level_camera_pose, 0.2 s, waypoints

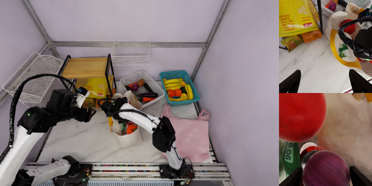R -49 721 383, 31 87 39, 93 -36 5, 79. L -268 565 343, 25 75 61, 92 1 -39, 79. Camera 883, 0 78 63, 100 -1 0
R488680346531587539593464505079 L433641336525575561592501461079

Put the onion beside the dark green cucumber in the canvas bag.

R485677347525587543596471503080 L433641336525575561592501461080
